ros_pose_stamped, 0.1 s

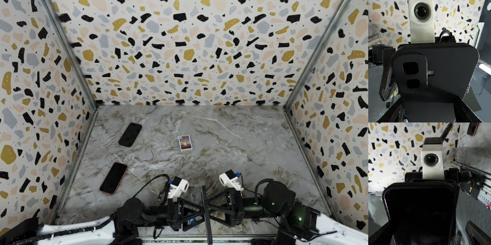R 59 -22 276, 0 99 -11, -1 -11 -99, 93. L 45 4 273, -3 -98 20, 0 20 98, 60. Camera -138 62 889, 65 -1 -76, 0 -100 1
right_pose: {position: {x: 0.0588, y: -0.0221, z: 0.2757}, orientation: {x: -0.745, y: 0.004, z: 0.002, w: 0.667}}
right_gripper: {position: 0.0925}
left_pose: {position: {x: 0.0452, y: 0.0036, z: 0.2734}, orientation: {x: 0.632, y: -0.009, z: -0.010, w: 0.775}}
left_gripper: {position: 0.0602}

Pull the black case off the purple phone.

right_pose: {position: {x: 0.0572, y: -0.0211, z: 0.2847}, orientation: {x: -0.743, y: 0.001, z: 0.004, w: 0.669}}
right_gripper: {position: 0.0928}
left_pose: {position: {x: 0.0452, y: 0.0048, z: 0.2772}, orientation: {x: 0.626, y: -0.011, z: -0.008, w: 0.779}}
left_gripper: {position: 0.0598}
